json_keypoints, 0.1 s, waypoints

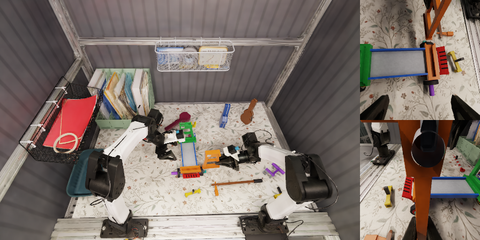R 251 -123 122, -4 96 -28, 100 5 1, 10. L 292 86 163, -13 -63 -76, -99 4 13, 79. Camera -107 67 894, 63 -1 -78, -2 -100 0
{"right": {"points": [256.2, -238.4, 155.4, 236.1, -124.0, 121.8, 265.8, -122.6, 122.0]}, "left": {"points": [306.8, 162.1, 254.2, 242.5, 88.1, 169.0, 341.0, 83.8, 156.4]}}

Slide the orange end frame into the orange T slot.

{"right": {"points": [252.6, -239.4, 149.7, 237.7, -124.4, 117.3, 257.6, -123.6, 117.3]}, "left": {"points": [342.5, 200.1, 225.4, 286.2, 99.2, 165.8, 385.4, 100.9, 153.1]}}
